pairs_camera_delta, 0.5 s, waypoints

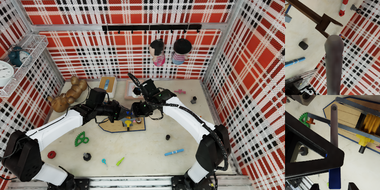R -49 100 770, -63 41 66, 74 5 67, 31. L -77 93 794, 84 15 52, 30 -93 -21, 21. Camera 879, -1 -64 -77

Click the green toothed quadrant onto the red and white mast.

R: position x=-5 y=+3 z=+9 rotation rx=+0.2 ry=+0.5 rz=+0.3 grip=+1 | L: position x=+0 y=+1 z=+0 rotation rx=-0.1 ry=-0.1 rz=+0.1 grip=-21
